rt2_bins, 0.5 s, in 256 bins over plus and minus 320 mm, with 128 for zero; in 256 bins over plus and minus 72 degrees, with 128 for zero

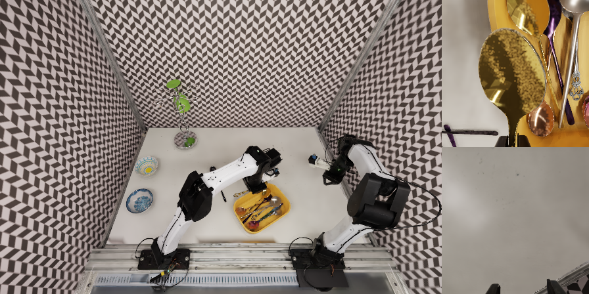R 294 -409 116, 0 -1 -100, 77 -64 1, 34. L 252 -59 120, 4 -3 -100, -92 -39 -3, 6. Camera -120 73 871, 63 0 -78, 0 -100 -1

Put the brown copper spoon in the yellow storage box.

0 128 128 128 128 128 128 161 106 98 121 126 127 121 255
